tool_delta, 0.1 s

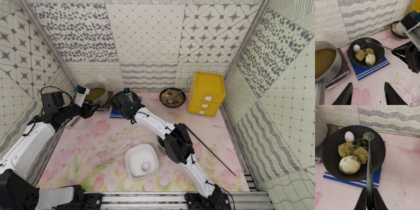R -163 652 518, -14 66 74, 98 0 19, 11. L -334 548 449, 45 48 75, 86 -2 -50, 50. Camera 800, 1 78 63, 100 -1 0

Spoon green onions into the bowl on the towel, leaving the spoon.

R495502510499500500496 L500500500500500500501
